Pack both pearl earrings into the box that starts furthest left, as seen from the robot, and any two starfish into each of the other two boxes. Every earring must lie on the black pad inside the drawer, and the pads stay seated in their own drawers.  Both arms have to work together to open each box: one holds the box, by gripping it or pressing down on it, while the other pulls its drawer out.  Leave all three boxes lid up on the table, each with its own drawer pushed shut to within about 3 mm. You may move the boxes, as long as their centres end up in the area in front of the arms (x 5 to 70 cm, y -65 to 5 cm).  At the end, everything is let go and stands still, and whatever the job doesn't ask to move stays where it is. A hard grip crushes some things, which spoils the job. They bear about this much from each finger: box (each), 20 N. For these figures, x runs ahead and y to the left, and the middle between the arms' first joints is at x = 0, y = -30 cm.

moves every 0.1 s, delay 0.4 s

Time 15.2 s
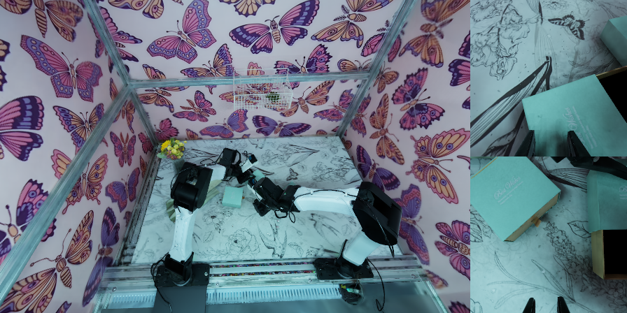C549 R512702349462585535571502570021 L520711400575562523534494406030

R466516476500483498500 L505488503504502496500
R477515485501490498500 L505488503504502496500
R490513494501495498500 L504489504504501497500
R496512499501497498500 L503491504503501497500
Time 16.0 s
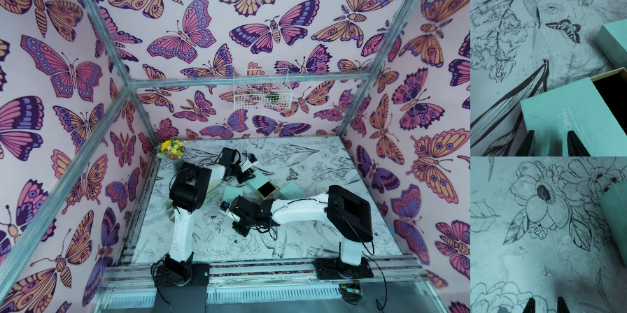C549 R493706333454586522547502588021 L521708400577559523532495405030

R500510501
R500505501
hold
hold
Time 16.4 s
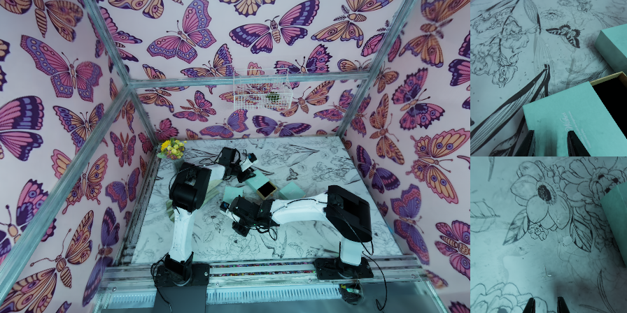C549 R493708334455587522546502589021 L521708401578558523532495405030

hold
hold
hold
R495503501500495500500 L494498501499496503500
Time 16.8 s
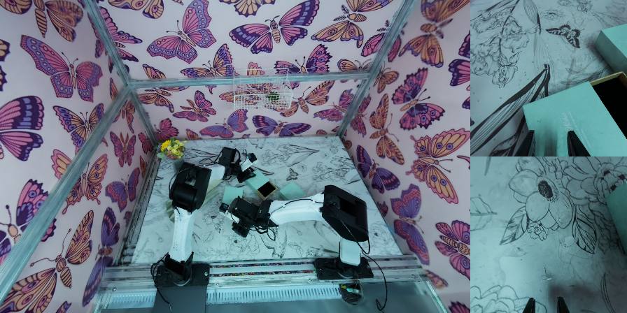C549 R493709334455587521545501589021 L521708401578558523532495405030

R490506502500490500500 L488495503497493505500
R488509504500490501500 L470492509495482510495
R488510504499492502500 L453490514494473514495
R492510505499496502500 L439494516492466516492
R493509505500499503500 L432504514489463518492
R496509502499500502500 L450510508491474513492
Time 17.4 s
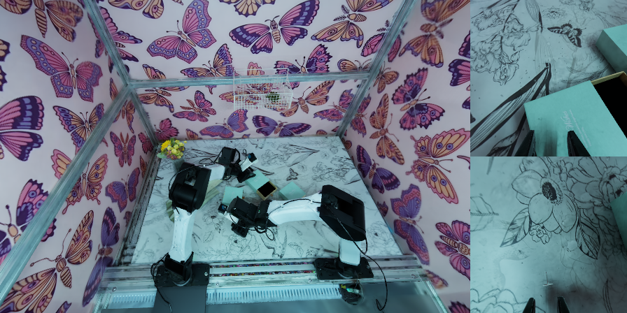C549 R491711334454587519538500592021 L517706402574561528539494408027

R500509501499500500500 L469509502494485508492
R503508500 L485508497496494504492
R504506499 L492506495498497503494
R503504499 L494504495498498503495
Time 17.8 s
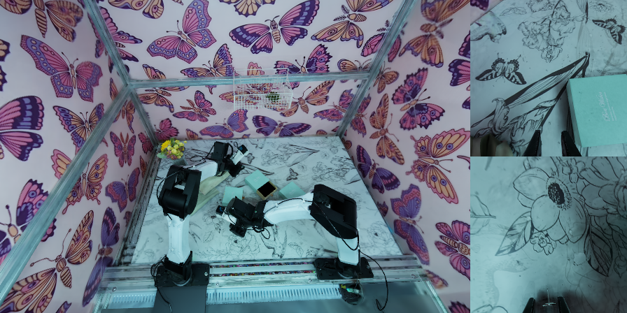C549 R489714335453586519537500593021 L502701408557569544563496423017

R503503499 L495504495499498503495
R503503499498501500495 L495504495499498503495
R503503499498501500495 L495503496499498503500
R503503499498500500492 L496503497
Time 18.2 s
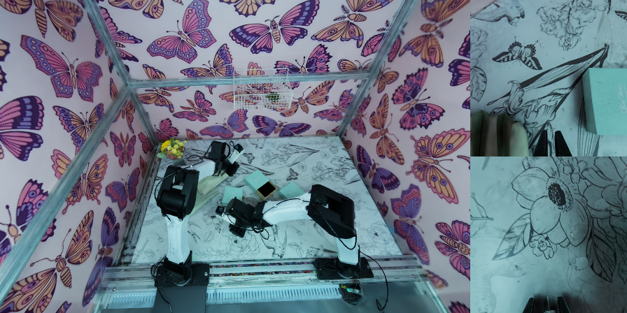C549 R489715335453587518536500593021 L500702408555571544566495425005

R504504499498500500493 L498502498
R503503499499500499494 L499502498499500501506
R503503499499501499495 L500502498
R504503499499501499495 L501501498
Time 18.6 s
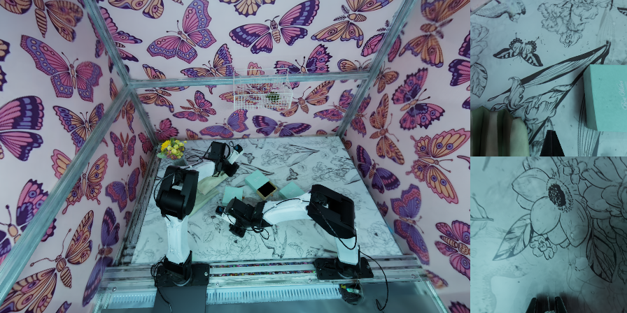C549 R489715335453586518536500593013 L498703408553572545568496426000

R504503499499500499495
R504503499499500498495
R508499497499500496506
R511495495498500494500
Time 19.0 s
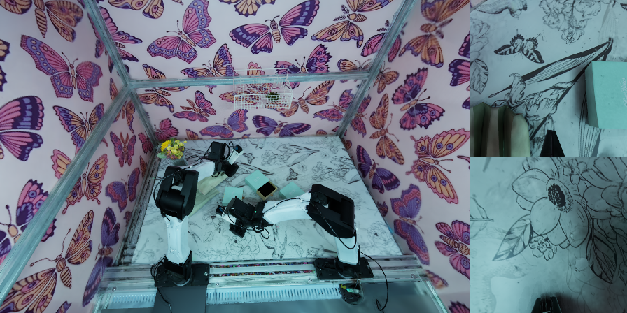C549 R489715335452586518536501593009 L498703407552573544568496427000

R507486497499500496500
R503477499500500499500
R500478500
R496478502
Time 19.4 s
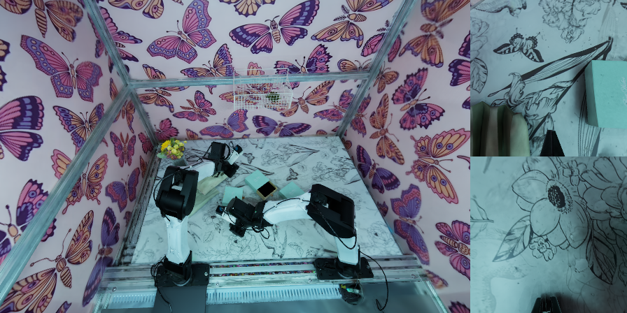C549 R489715335453586517536501593009 L498703407552573544568496427000

R493478503502500503500
R492478504502501504500
R491478504502501504500
R491478504502500505500
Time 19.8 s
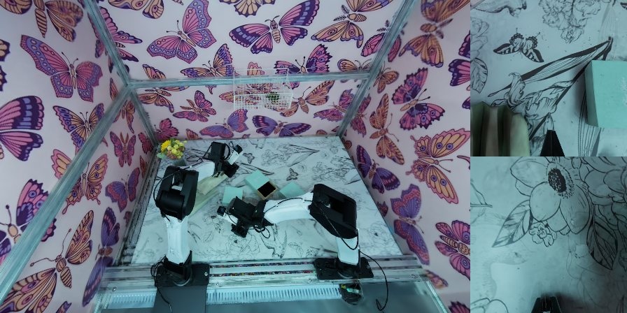C549 R492715334457589516536501593009 L498703407552573544568496427000

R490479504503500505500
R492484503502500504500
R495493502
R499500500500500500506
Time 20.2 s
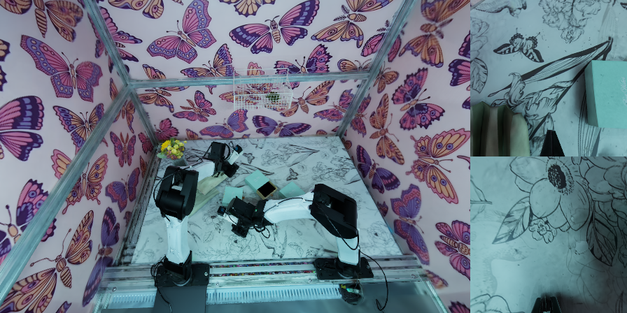C549 R492714334457589515537502593009 L498703407552573544568496427000

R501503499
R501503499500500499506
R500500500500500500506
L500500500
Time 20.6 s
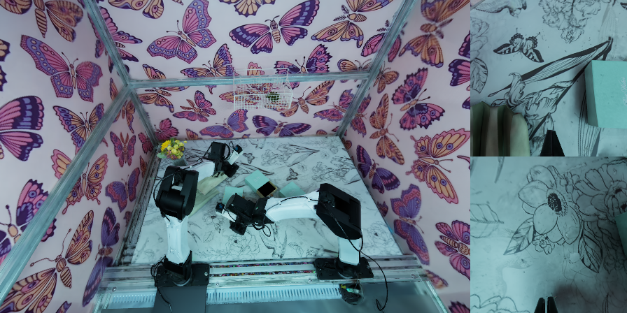C549 R489709335453587517537501593004 L498703407552573544568496427000

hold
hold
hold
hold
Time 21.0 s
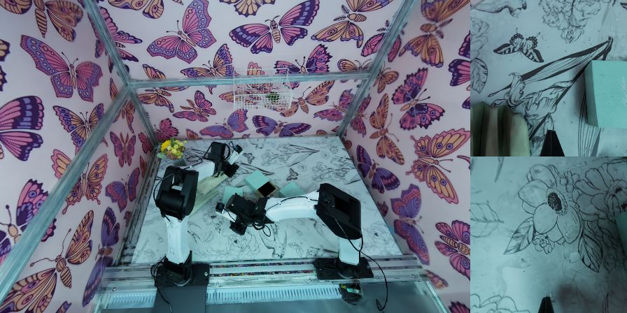C549 R489709335453587517537501593000 L498703407552573544568496427000

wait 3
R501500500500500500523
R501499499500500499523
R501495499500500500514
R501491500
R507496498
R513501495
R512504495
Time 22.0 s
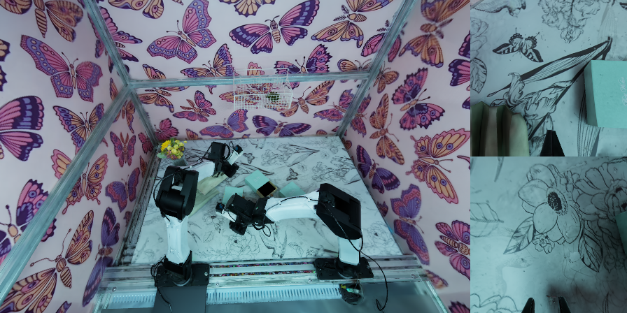C549 R490709335454587517537501593023 L498703407552573544568496427000

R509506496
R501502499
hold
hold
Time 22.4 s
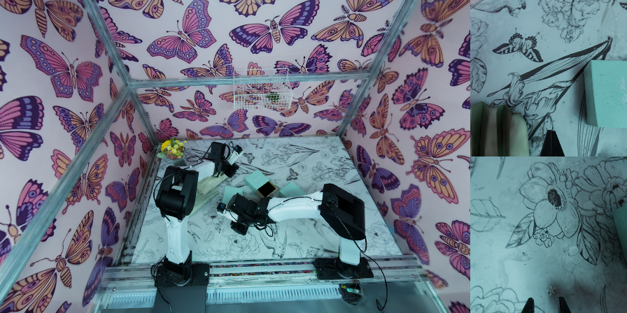C549 R493709333454587517537501593023 L498703407552573544568496427000

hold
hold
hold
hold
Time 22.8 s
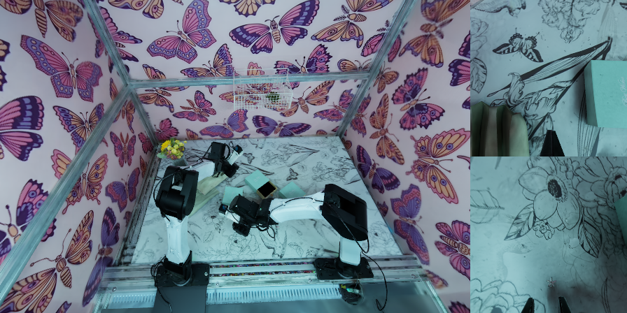C549 R493709333454587517537501593023 L498703407552573544568496427000

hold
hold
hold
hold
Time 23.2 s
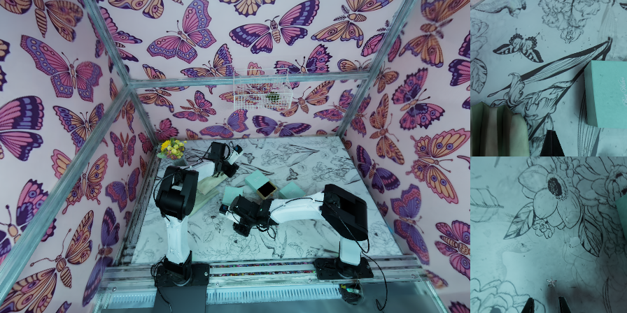C549 R493709333453587517537501593023 L498703407552573544568496427000

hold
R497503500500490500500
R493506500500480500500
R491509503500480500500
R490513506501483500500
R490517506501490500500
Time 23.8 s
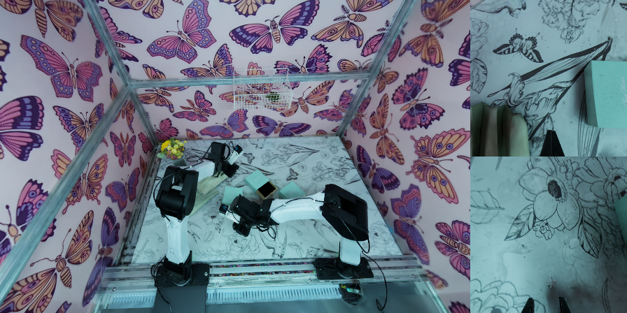C549 R493709333453587516534501594023 L498703407552573544568496427000

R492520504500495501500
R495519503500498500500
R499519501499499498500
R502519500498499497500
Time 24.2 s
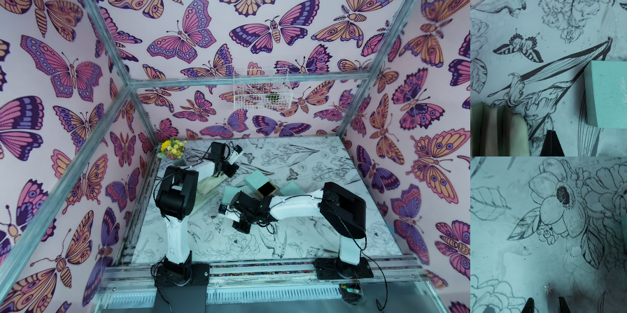C549 R492710335450586511522501597023 L498703407552573544568496427000

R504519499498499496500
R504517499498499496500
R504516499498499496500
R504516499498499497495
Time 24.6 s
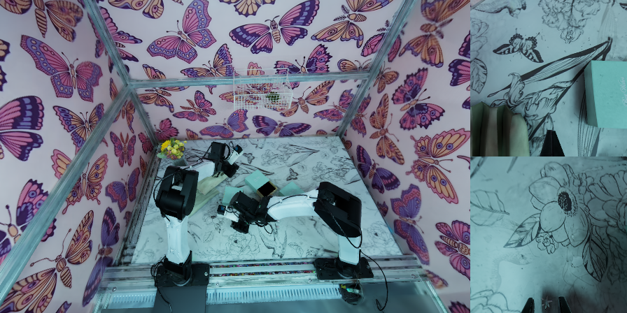C549 R491712335449585511522501598023 L498703407552573544568496427000

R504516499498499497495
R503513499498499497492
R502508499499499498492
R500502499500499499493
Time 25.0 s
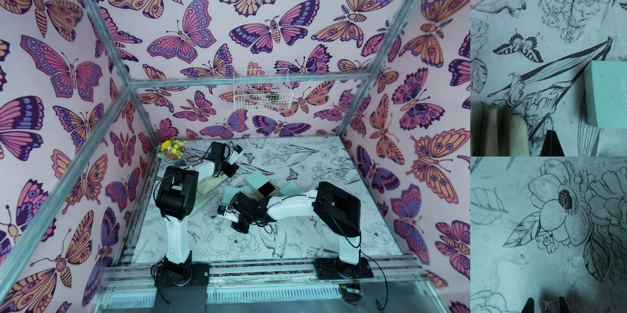C549 R491713335449585511522501598021 L498703407552573544568496427000

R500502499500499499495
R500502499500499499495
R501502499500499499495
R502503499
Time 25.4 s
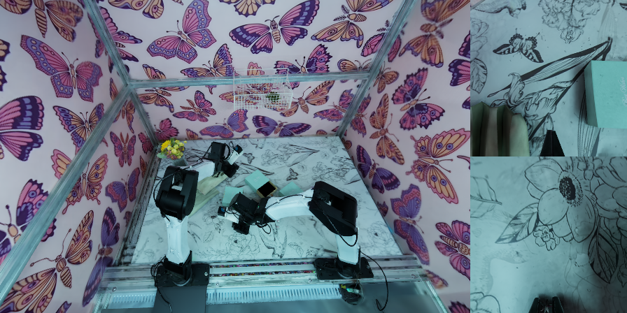C549 R491715335451586509522502598009 L498703407552573544568496427000

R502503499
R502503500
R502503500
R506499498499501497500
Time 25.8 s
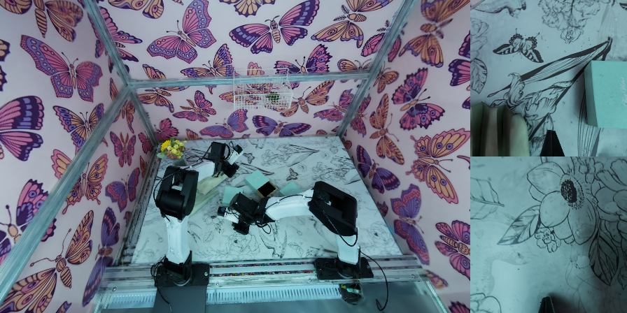C549 R491715335450586509521502598000 L498703407552573544568496427000

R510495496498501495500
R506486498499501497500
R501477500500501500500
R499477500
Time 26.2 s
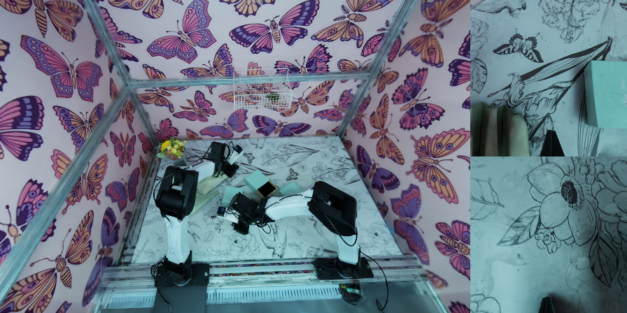C549 R491715335450586509520501598000 L498703407552573544568496427000

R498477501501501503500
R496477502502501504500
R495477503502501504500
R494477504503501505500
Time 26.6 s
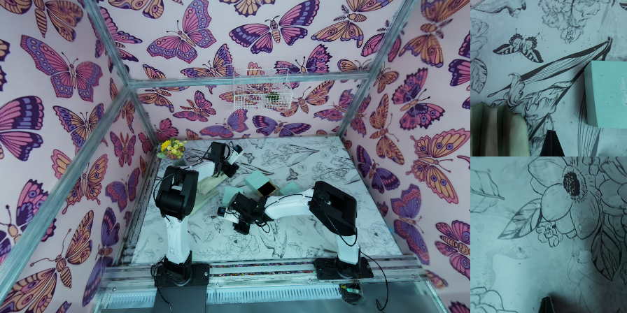C549 R493715334454589507520503598000 L498703407552573544568496427000

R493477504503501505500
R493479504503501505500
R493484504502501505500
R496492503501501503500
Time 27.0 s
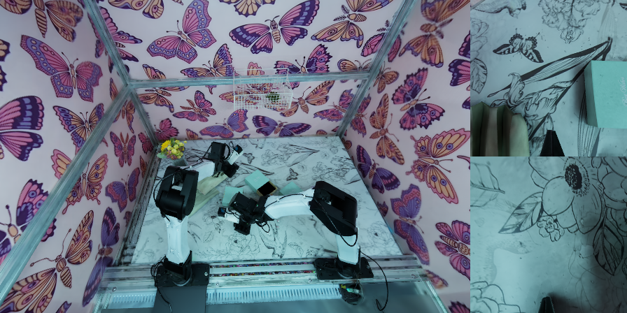C549 R493714334455589507521503598000 L498703407552573544568496427000

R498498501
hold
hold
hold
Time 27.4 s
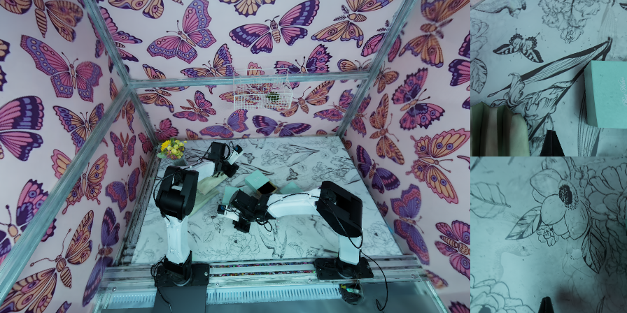C549 R492710335452587509521501598000 L498703407552573544568496427000

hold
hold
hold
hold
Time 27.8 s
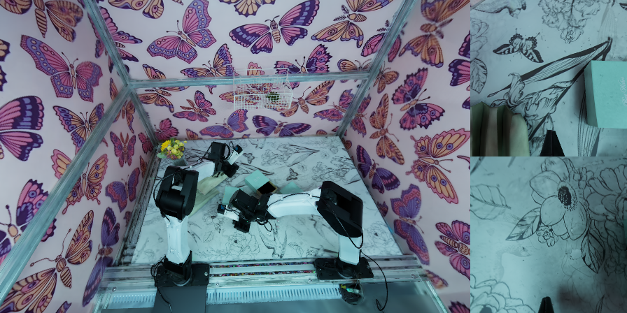C549 R492709335452587509521502598000 L498703407552573544568496427000

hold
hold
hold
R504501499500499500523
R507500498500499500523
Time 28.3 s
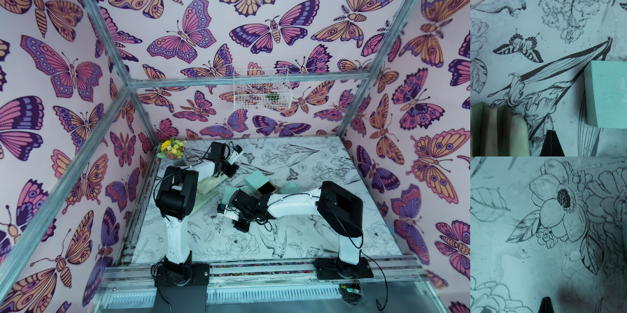C549 R492709335451587509521501598000 L498703407552573544568496427000

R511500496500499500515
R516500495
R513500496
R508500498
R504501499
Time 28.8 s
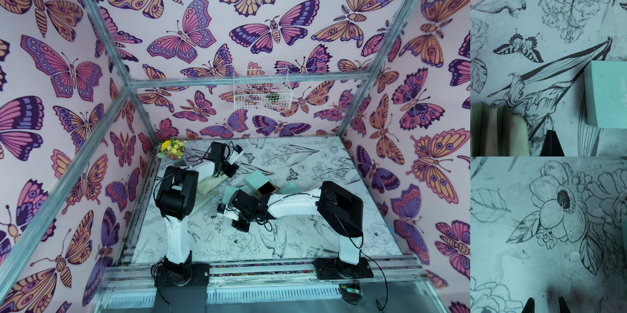C549 R492709335451587510521501598023 L498703407552573544568496427000

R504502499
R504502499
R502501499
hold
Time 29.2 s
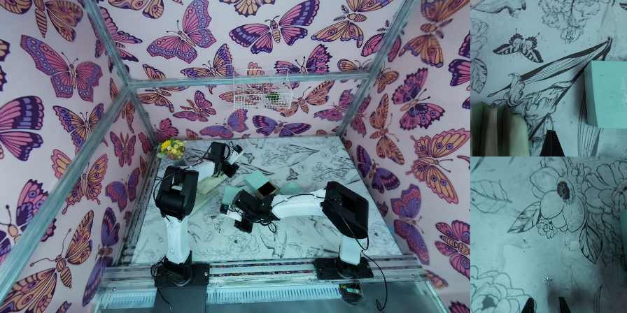C549 R494709335451586510522501598023 L498703407552573544568496427000

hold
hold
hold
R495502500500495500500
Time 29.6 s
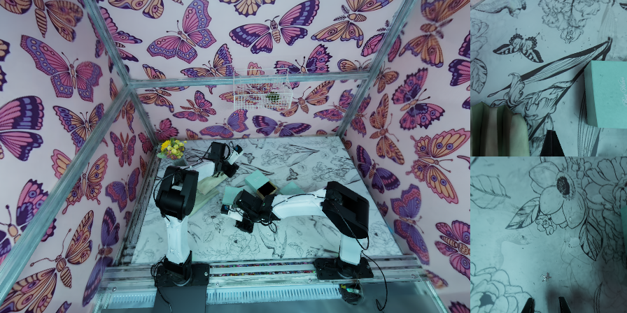C549 R495709334451587509521501598023 L498703407552573544568496427000

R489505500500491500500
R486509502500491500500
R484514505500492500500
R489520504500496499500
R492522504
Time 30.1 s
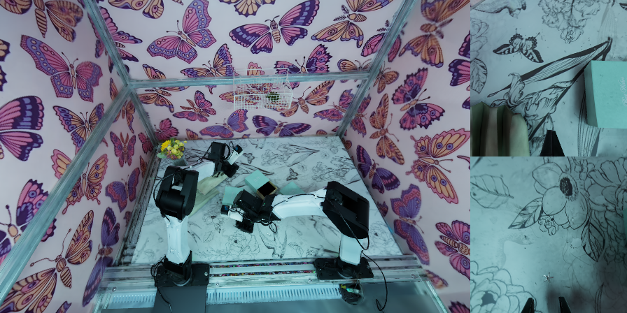C549 R494709334450586507516501599023 L498703407552573544568496427000

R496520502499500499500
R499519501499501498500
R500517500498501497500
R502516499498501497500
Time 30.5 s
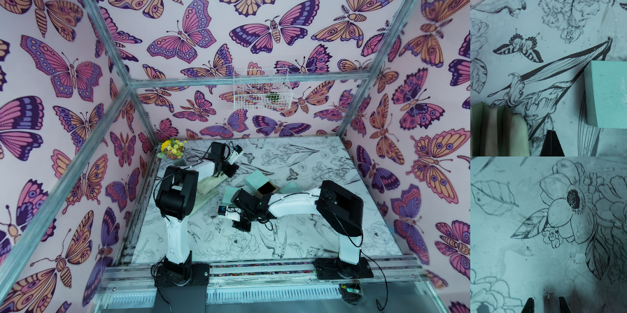C549 R492711335449586506512501599023 L498703407552573544568496427000

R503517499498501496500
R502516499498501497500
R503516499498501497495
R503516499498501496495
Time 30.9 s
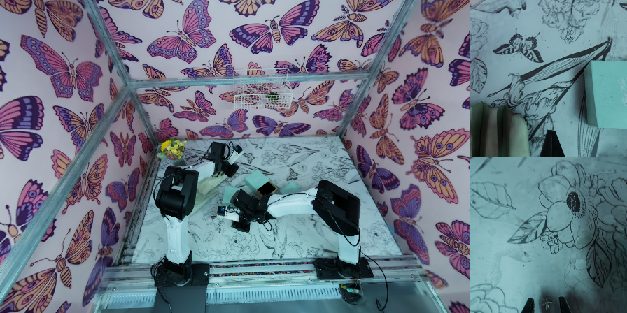C549 R491712335448585506512500599023 L498703407552573544568496427000

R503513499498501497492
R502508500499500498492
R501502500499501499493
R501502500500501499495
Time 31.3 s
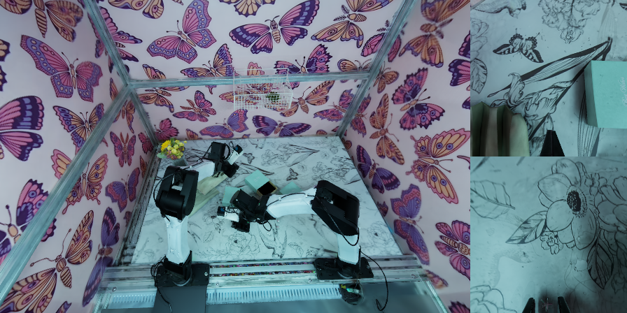C549 R491714335449586505512501599019 L498703407552573544568496427000

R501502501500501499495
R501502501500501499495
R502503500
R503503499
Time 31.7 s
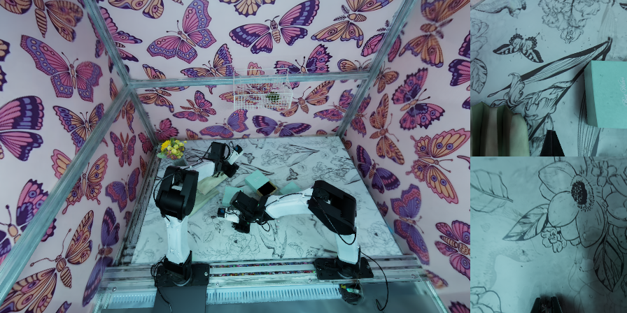C549 R491715335449586505512501599006 L498703407552573544568496427000

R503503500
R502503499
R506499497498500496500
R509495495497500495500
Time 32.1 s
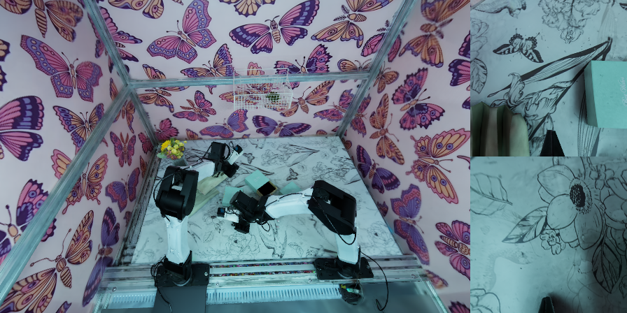C549 R491715335449586505512501599000 L498703407552573544568496427000

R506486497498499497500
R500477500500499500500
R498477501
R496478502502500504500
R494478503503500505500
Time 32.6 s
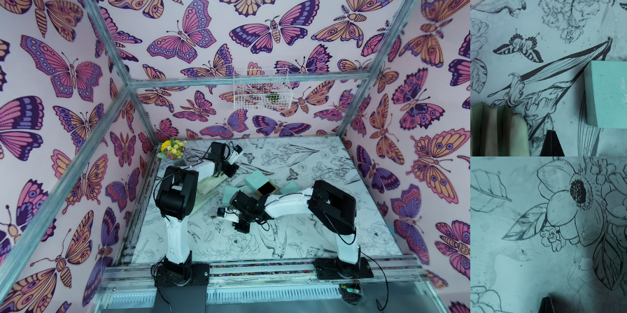C549 R492715335452588504513503599000 L498703407552573544568496427000

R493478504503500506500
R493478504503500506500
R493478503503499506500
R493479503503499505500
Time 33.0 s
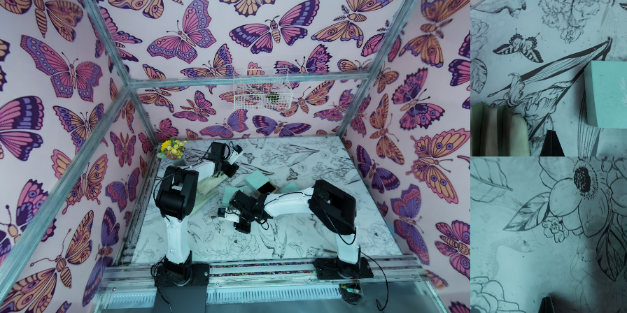C549 R493715334455589502513504599000 L498703407552573544568496427000

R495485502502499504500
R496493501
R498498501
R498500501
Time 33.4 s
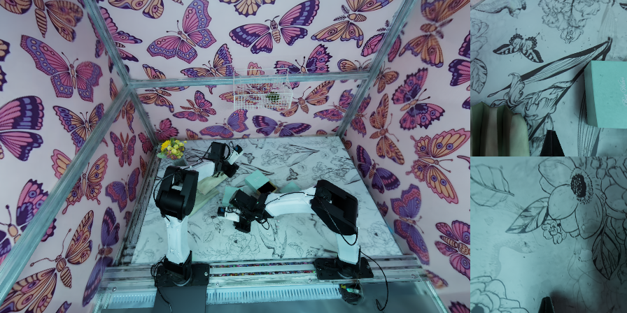C549 R492711335453588504513502599000 L498703407552573544568496427000

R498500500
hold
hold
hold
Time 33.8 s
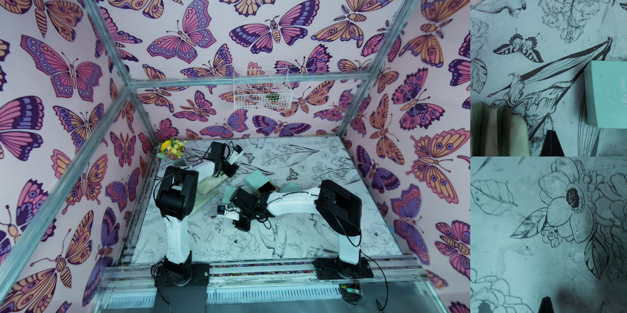C549 R492709335451587505513502599000 L498703407552573544568496427000

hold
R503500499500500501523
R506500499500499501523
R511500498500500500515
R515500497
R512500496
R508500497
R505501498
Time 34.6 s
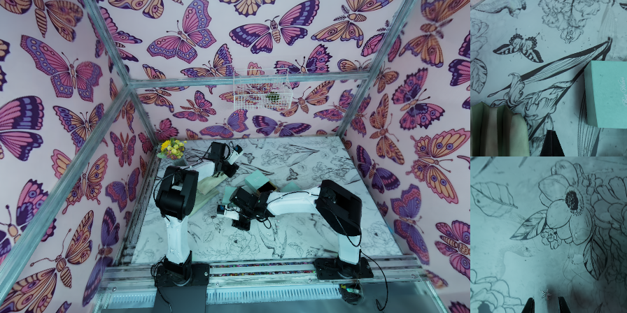C549 R493709335451587505512502599023 L498703407552573544568496427000

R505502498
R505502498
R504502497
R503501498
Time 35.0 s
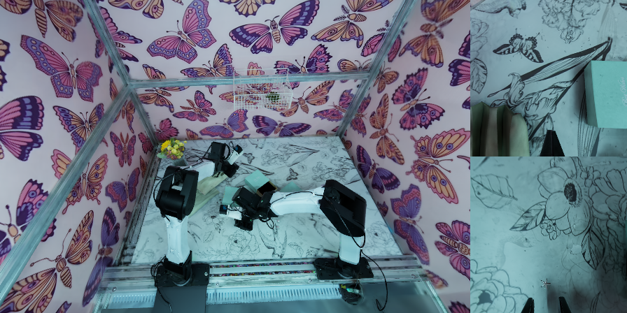C549 R494709335451587505512501599023 L498703407552573544568496427000

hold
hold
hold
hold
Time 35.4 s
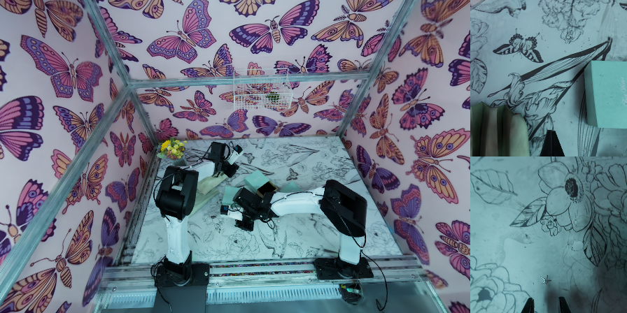C549 R495709335451587505512502599023 L498703407552573544568496427000

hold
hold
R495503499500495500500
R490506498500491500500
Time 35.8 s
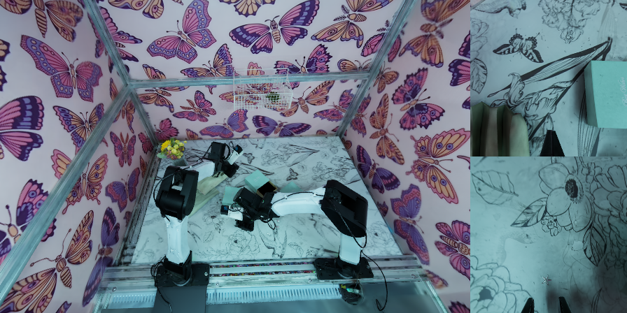C549 R495709335451587505512501599023 L498703407552573544568496427000

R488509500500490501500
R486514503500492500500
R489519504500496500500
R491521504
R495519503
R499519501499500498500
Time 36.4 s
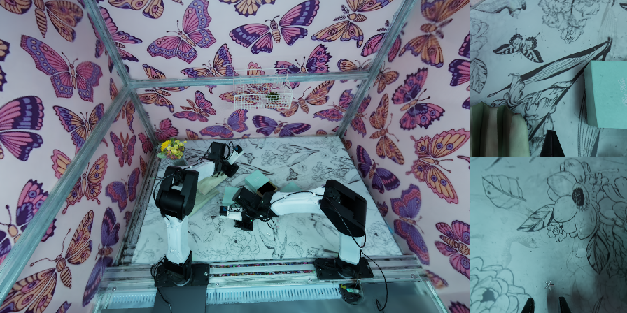C549 R493709334449586502505501600023 L498703407552573544568496427000

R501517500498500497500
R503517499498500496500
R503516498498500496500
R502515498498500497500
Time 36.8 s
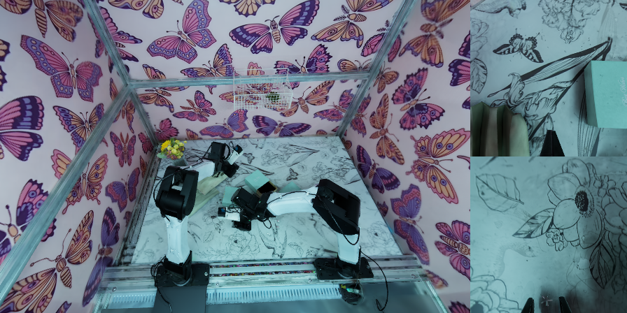C549 R491712335448585502504500600023 L498703407552573544568496427000

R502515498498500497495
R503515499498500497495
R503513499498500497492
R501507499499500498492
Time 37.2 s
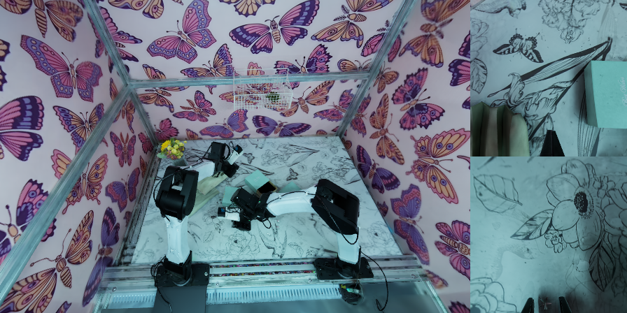C549 R491713335448585502504500600022 L498703407552573544568496427000

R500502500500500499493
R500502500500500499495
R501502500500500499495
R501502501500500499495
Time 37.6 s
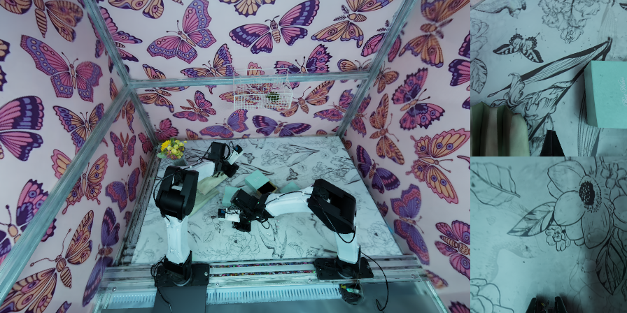C549 R492715335450586500504502600013 L498703407552573544568496427000

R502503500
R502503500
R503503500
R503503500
